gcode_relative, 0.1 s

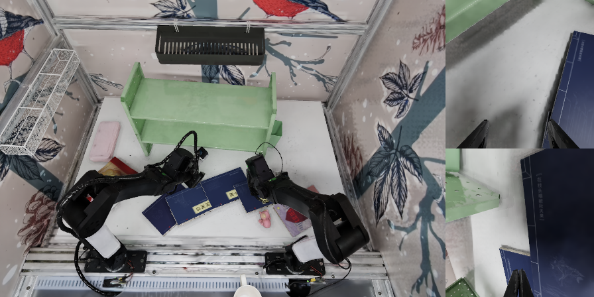R 307 -172 56, 58 10 -81, -79 -15 -59, 0. L 332 47 66, 56 -40 -72, -68 -72 -13, 61. Camera -163 -42 978, 55 -1 -84, 1 -100 2

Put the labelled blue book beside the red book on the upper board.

T1 G91 G1 X-12.9 Y-14.5 Z5.1 A-0.1 B-1.2 C4.9 S0.0
T2 G91 G1 X-6.2 Y-29.8 Z2.3 A0.8 B3.3 C-4.1 S60.1
